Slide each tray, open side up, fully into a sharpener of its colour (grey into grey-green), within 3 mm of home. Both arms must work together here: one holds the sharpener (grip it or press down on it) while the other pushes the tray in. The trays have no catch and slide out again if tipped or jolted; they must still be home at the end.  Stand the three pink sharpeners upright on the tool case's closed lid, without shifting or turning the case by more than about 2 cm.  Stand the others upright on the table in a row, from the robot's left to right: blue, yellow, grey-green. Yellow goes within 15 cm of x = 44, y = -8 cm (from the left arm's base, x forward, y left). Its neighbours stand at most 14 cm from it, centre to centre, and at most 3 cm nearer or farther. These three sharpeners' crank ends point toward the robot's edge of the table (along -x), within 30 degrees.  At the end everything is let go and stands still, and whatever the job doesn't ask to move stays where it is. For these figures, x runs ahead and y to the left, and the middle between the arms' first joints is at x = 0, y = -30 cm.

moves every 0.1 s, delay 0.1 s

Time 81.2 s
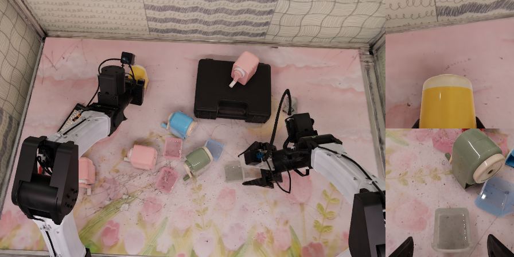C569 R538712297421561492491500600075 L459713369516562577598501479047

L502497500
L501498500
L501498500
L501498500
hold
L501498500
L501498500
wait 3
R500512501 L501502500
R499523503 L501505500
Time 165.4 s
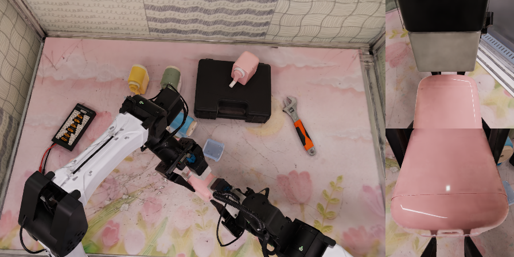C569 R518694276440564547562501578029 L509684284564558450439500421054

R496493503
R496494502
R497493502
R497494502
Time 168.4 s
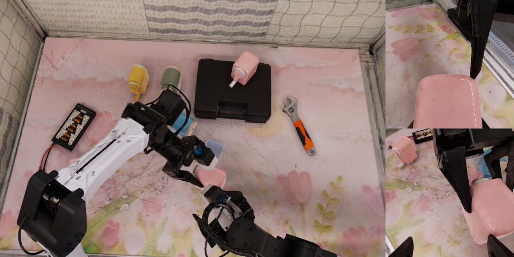C569 R511682270442560556573507568075 L514688289573554458454493412054

R525528499492520482500 L522486551508470494490
R527529498493516482500 L522487553509469495490
R531531497495512482500 L522487557510468496490
R532531496496508482500 L522486561511467497490
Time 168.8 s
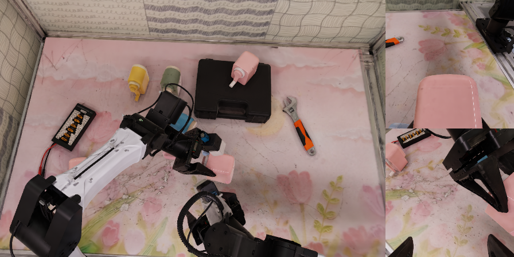C569 R508681271452564560583511554076 L521690298583551476478490403054

R532530496496506482500 L521485564512465498490
R530529496497504482500 L520484565512464498490
R530529495497504482500 L519486566512463499490
R529528496497503482500 L517488567511462500490
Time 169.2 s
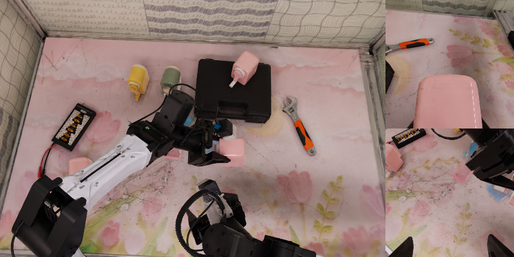C569 R509682271454565561585510552076 L529689307586551498502491400054

R527527495497502483500 L516491568510461501490
R524524495497501485500 L516490571510461502490
R521521495497501487500 L516484573511460501490
R517518495497500489500 L514478574513460501490
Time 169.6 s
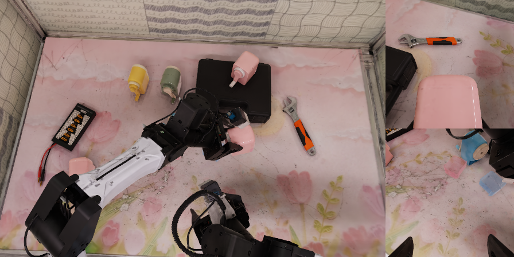C569 R513685271461568562586505550076 L536694317580558518528490405054

R514515495498500491500 L512477573512460501490
R510511496498500494500 L510477572511460502490
R506507498499500497500 L507480570509460502490
R502502500 L504483567508460503490
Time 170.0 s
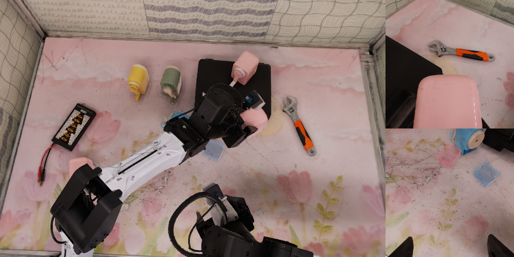C569 R516689270466572560587499550076 L545693330570560539553494415054

L501486562506461504490
R499498501 L498487558506463504490
R499498501 L491486546507469503490
R499498501 L488487542507472503490
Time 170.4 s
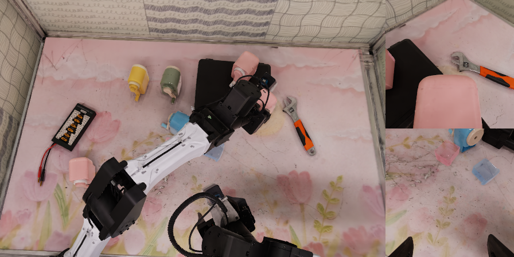C569 R516689270466573560587499550076 L551694340556564552571495430054

R499498501 L487486540507474502490
R499498501 L490483539509477501490
R499498500 L489487533509480501490
R498498500 L488490528509482501490
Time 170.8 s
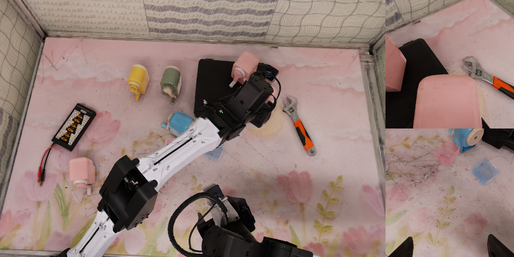C569 R516689270466573560587499550076 L552695344547567557579495439054

R498498500 L489490528510484500490
R499498500 L489487528511485500490
R499498500 L488488527511487500490
L488491526511488500490
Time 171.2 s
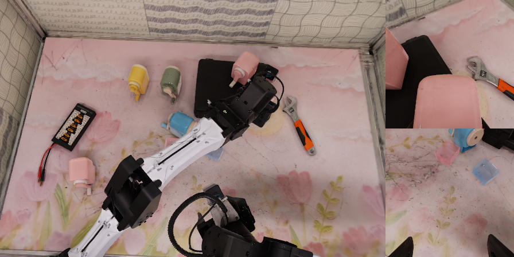C569 R516689270466573560587499550076 L552697345545567559582495443054

L488494525510488500490
L488495525510488500490
L488494524510488500490
L487494524510489501490
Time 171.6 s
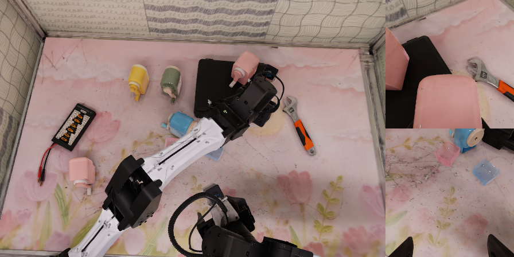C569 R516689270466572560587500550076 L552697345545567559582495443054

L487494524510489501490
L487494524510489501490
L487494524510489501490
L488494522510489501490
L489494518508491501490
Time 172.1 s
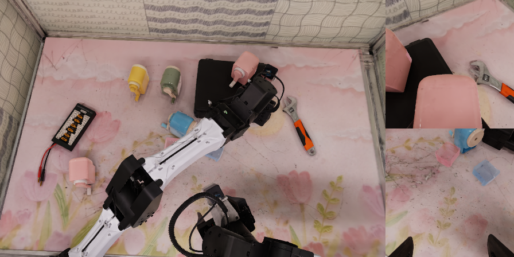C569 R516689270466572560587500550076 L552697347543565562584497445054

L491494514507493501490
L492493511505494501490
L494493508503496500490
L496492506502498500490
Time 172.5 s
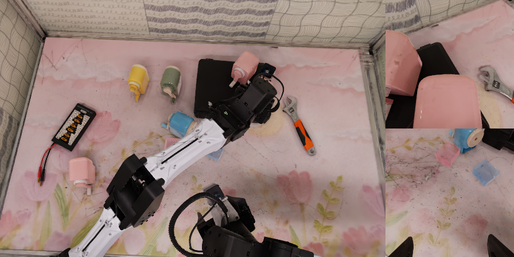C569 R516689270466572560587500550076 L550697350539563567586500450054

L498493504
L500493502
L502493501
L503493500
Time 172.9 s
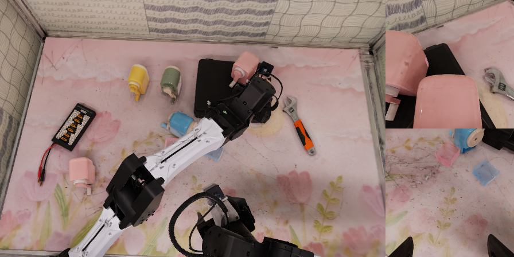C569 R516689270466572560587500550076 L549697351537563568587501451054

L503494500
L502497499
L501500498
L500502498
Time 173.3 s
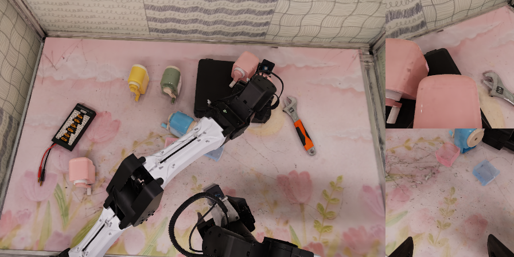C569 R516689270466572560587500550076 L550695352538561569587500451054

L501502498
L500502498
L500502498
L500502498
L500502498
L500502498
L500501499
hold
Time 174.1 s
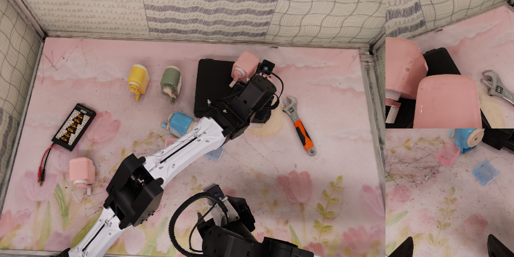C569 R516689270466572560587500550076 L550695351539562568587500451054

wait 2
L500503500
L500506500
L500508500
L500510500
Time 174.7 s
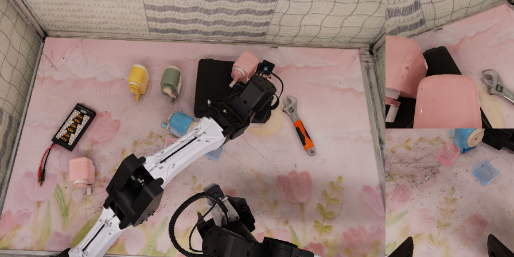C569 R516689270466572560587500550076 L550696351538563568587500451054

L501507500
L502504501
L501503501
L501503501
